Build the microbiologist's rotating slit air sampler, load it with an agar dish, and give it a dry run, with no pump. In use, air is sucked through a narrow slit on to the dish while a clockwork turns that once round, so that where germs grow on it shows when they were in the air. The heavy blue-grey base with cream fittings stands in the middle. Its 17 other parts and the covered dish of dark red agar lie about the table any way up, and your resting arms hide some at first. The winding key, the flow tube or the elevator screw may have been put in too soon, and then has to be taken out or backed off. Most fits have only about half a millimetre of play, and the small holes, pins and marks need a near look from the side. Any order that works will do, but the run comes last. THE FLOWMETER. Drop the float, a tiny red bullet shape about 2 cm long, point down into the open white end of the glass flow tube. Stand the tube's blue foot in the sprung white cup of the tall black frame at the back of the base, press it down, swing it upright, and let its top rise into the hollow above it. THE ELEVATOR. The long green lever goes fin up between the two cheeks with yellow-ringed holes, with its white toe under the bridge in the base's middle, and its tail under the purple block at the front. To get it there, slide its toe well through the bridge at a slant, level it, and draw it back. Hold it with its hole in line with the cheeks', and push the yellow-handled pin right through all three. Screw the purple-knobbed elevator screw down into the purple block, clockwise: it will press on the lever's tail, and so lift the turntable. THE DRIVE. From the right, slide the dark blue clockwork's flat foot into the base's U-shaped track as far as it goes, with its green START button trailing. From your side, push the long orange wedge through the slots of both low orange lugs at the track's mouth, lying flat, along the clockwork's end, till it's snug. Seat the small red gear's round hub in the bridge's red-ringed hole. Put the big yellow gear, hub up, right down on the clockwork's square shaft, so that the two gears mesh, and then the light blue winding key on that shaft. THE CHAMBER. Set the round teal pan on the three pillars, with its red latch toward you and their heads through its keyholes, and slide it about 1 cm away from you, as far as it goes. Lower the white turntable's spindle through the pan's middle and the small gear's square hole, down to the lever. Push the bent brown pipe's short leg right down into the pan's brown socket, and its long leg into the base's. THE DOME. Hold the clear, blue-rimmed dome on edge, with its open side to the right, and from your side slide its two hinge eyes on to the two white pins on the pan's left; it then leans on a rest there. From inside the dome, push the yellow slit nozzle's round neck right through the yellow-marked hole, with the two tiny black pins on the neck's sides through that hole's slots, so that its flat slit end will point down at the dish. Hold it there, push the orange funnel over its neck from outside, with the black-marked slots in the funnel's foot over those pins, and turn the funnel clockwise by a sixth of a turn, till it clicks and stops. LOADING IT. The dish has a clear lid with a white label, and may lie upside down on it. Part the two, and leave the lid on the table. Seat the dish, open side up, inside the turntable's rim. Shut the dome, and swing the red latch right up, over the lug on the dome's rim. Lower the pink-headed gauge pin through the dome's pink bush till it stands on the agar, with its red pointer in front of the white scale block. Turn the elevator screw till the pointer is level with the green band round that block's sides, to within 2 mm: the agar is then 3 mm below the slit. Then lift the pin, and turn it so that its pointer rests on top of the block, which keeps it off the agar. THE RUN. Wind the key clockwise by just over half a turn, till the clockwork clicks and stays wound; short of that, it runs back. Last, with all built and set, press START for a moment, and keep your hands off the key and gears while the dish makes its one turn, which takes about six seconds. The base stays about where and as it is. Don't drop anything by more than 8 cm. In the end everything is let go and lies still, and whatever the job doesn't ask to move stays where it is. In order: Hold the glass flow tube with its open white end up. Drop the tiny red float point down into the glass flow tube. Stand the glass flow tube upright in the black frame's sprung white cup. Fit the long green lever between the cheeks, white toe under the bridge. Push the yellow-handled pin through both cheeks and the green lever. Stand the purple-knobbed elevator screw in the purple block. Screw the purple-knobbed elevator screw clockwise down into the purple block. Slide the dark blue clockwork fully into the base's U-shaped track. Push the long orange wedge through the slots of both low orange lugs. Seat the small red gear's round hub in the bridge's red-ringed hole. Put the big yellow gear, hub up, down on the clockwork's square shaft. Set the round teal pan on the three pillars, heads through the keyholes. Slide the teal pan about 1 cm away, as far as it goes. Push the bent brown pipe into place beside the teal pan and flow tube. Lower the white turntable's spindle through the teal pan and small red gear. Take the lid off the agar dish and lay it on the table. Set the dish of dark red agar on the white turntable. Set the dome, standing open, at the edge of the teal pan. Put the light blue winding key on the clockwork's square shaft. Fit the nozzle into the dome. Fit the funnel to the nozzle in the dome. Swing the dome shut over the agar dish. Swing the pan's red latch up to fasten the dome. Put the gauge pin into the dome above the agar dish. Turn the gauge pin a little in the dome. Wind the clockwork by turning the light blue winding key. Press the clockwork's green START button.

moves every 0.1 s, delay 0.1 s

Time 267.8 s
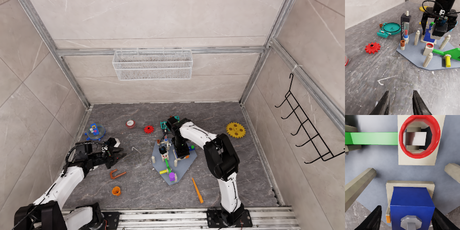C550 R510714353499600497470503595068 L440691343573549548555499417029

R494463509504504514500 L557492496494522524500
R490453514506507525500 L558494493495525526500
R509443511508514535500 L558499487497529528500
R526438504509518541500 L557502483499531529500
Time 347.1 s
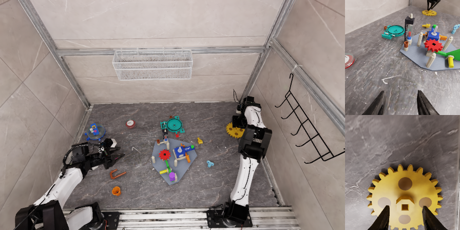C550 R606717397504598520599499485046 L435691344572544553559500420041

R498514497
R498514496497500501500
R498512496
R498508497
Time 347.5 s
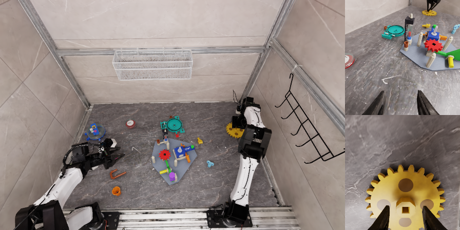C550 R606719397504598519599499485046 L435691344572544553559500420041

R499502499
hold
hold
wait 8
R501499500500500500471
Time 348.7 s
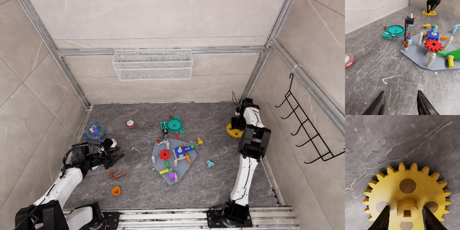C550 R605721396503598517599499485046 L435691344572544553559500420041

R501499500500500500471
R501499500500500500486
R501499500500500500491
R500499500500500500491
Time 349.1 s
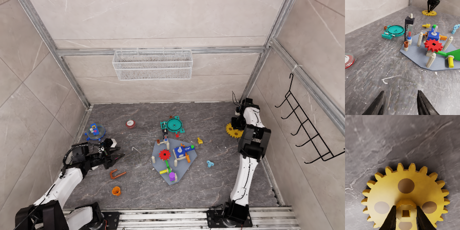C550 R605721396504598517599499485028 L435691344572544553559500420041

R500499500500500500491
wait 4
R497492490496500502490
R493485480491500503490
R493464492498497501490
R494446508506493498490
R473444503509488498490
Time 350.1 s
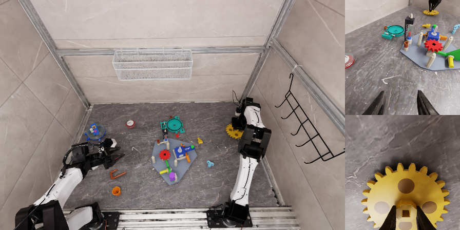C550 R604717394502599512599500486028 L435691344572544553559500420041

R450445490507483498490
R431452473504481499490
R425455471504482500490
R428462471504485500490
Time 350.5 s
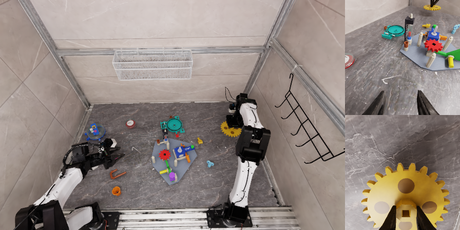C550 R589705389500599514600499501028 L435691344572544553559500420041

R432469471504488500490
R433474470504491500490
R433475470504493500490
R433474471505496500490
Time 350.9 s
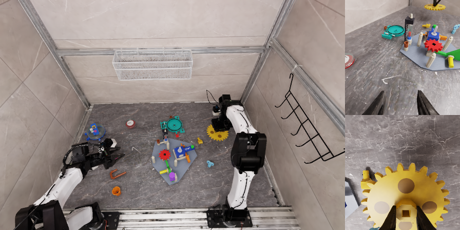C550 R564698377497599513598500517028 L435691344572544553559500420041

R435475471505498499490
R436478469504501499490
R437481468503503499490
R437484467502504499490
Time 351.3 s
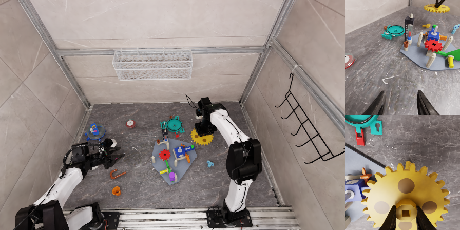C550 R539692368496599515597501526028 L435691344572544553559500420041

R438485467503505499490
R438491477506501502490
R439495488510497504490
R466508494507499502490
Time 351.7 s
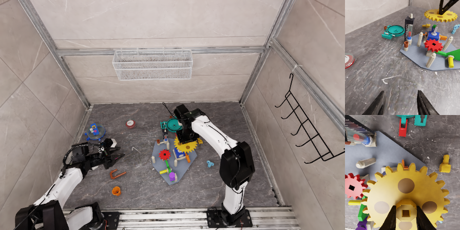C550 R516691357495599514595501530028 L435691344572544553559500420041

R491521495503501499490
R505520497501503498490
R507510502502503498490
R503498508505503500490
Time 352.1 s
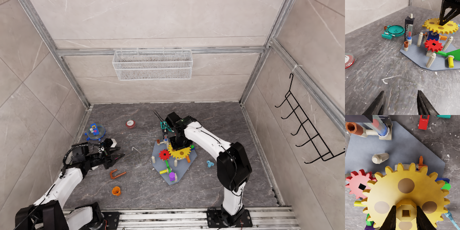C550 R510697352495599513595500533028 L435691344572544553559500420041

R502495510505502500490
R503496508505502500490
R503496507504502500490
R503496506504502500490
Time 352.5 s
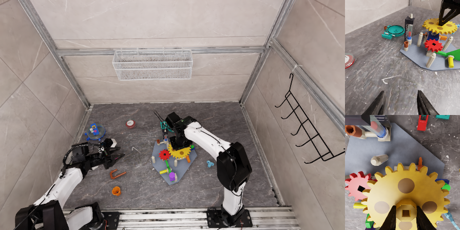C550 R510697353495599515595500532028 L435691344572544553559500420041

R502496504
R502497501
R501497500
R501497499
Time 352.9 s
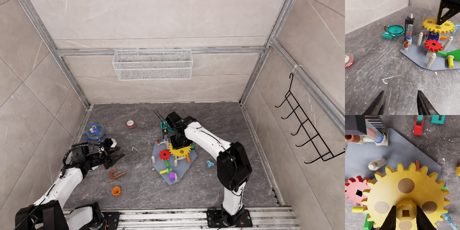C550 R511697355496598517595499530028 L435691344572544553559500420041

R500496499
R500497499
hold
hold
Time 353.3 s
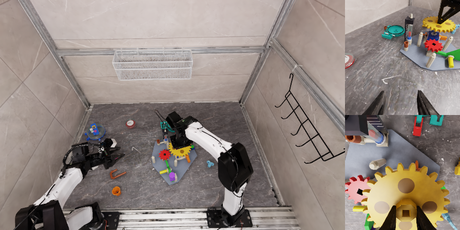C550 R511696354495598518595499530028 L435691344572544553559500420041

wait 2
R500503500
R501504501
R501505501
R501505502
R501506502
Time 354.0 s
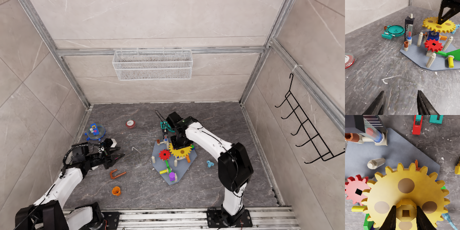C550 R511697354496598518595499530028 L435691344572544553559500420041

R500506502
R499506502
R498506502
R498505502
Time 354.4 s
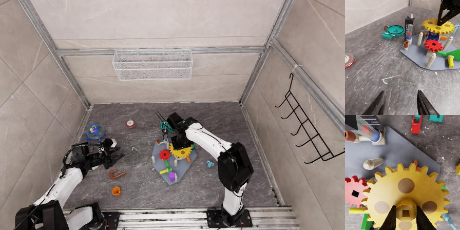C550 R512699354496598518596499529028 L435691344572544553559500420041

R498504502
R499503501
R499503501
R499503501
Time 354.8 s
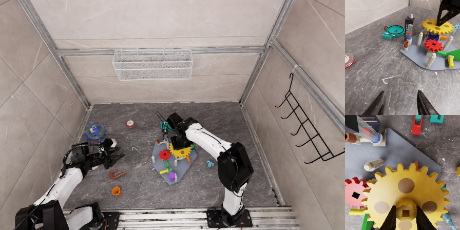C550 R511699355495598518596499530028 L435691344572544553559500420041

R499503501
R500503501
R500503501
R500503500
R500503500
R500503500
R500503499
R500503499
R500503499
R500503499
R500502499
R500502499
R500502499
R500502499
hold
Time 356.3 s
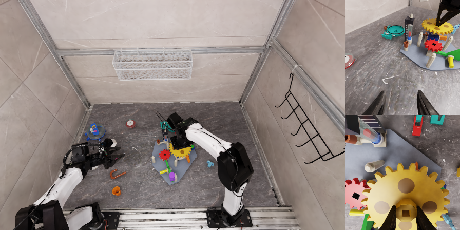C550 R511699355495598518595499530028 L435691344572544553559500420041

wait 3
R500503500
R500506500
R500506500
R500508500
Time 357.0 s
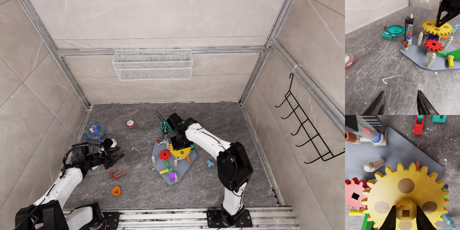C550 R511700355495598517595500530028 L435691344572544553559500420041

R500507501
R500505501
R500505501
R500506501
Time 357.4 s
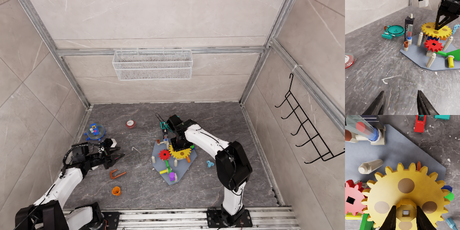C550 R511703355495598517595500530028 L435691344572544553559500420041

R500504501
R500505500
R500506501
R500505500
